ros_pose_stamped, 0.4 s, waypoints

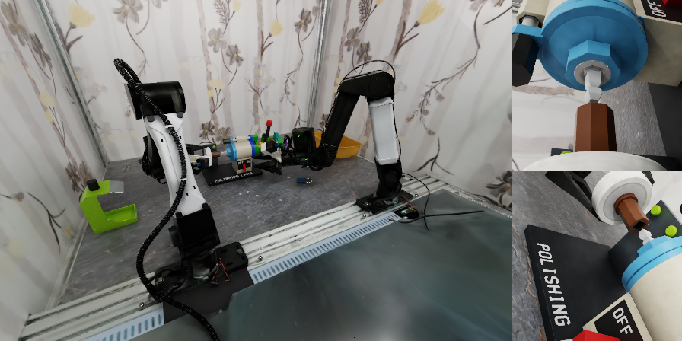R 299 29 87, 55 81 -20, 72 -34 61, 33. L 403 199 100, 37 -92 -12, -23 4 -97, 63. Camera -328 326 430, 80 -37 -48, -42 -91 0
right_pose: {position: {x: 0.2993, y: 0.0292, z: 0.0867}, orientation: {x: -0.527, y: -0.567, z: -0.626, w: 0.094}}
right_gripper: {position: 0.0327}
left_pose: {position: {x: 0.4034, y: 0.1993, z: 0.1001}, orientation: {x: -0.216, y: 0.718, z: -0.659, w: 0.061}}
left_gripper: {position: 0.0631}

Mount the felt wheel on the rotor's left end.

right_pose: {position: {x: 0.2993, y: 0.0293, z: 0.0869}, orientation: {x: -0.527, y: -0.567, z: -0.626, w: 0.094}}
right_gripper: {position: 0.0338}
left_pose: {position: {x: 0.4022, y: 0.1961, z: 0.1000}, orientation: {x: -0.189, y: 0.712, z: -0.669, w: 0.099}}
left_gripper: {position: 0.0227}
